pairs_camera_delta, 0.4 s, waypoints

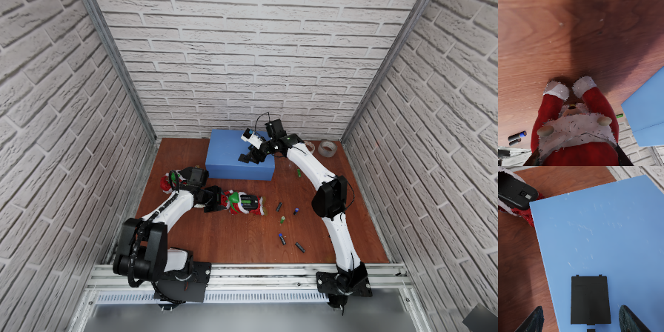R -3 -60 933, -74 16 66, 36 -74 57, 63. L -111 157 876, 52 29 80, -7 -92 38, 48. Camera 886, 4 -61 -79

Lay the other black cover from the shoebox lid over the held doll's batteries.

R: position x=-2 y=-4 z=+14 rotation rx=+1.1 ry=-2.4 rz=+2.0 grip=+1 | L: position x=+0 y=+0 z=+0 rotation rx=+0.0 ry=+0.1 rz=+0.0 grip=-11
